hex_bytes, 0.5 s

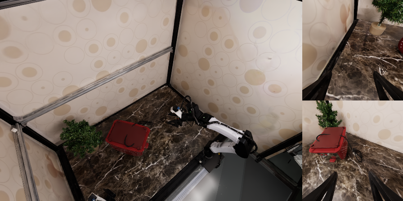R 137 888 515, -88 43 18, 23 7 97, 70. L -295 1002 47, -67 58 46, 56 -1 83, 95. Camera 1133, 0 80 61, 100 -1 0

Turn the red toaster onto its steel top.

8037FA7FB7FB7FD80441D800800800800800800000
